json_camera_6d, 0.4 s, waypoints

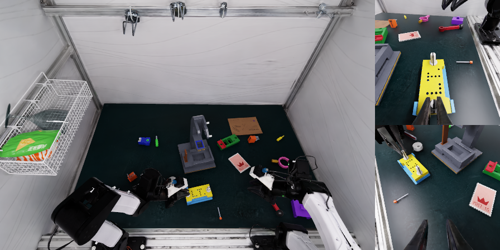R 257 243 784, -69 14 71, 45 -68 58, 25. L -5 285 826, 90 13 42, 18 77 -61, 11. Camera 877, 1 -64 -77
{"right": {"position": [0.257, 0.243, 0.784], "rotation": [-0.561, -0.721, -0.407, 0.453, -0.678, 0.578], "gripper": 0.025}, "left": {"position": [-0.005, 0.285, 0.826], "rotation": [0.399, -0.626, -0.670, 0.176, 0.769, -0.614], "gripper": 0.011}}

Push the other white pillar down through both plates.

{"right": {"position": [0.257, 0.243, 0.784], "rotation": [-0.561, -0.722, -0.406, 0.453, -0.678, 0.579], "gripper": 0.026}, "left": {"position": [-0.006, 0.287, 0.828], "rotation": [0.407, -0.626, -0.665, 0.180, 0.769, -0.614], "gripper": 0.024}}
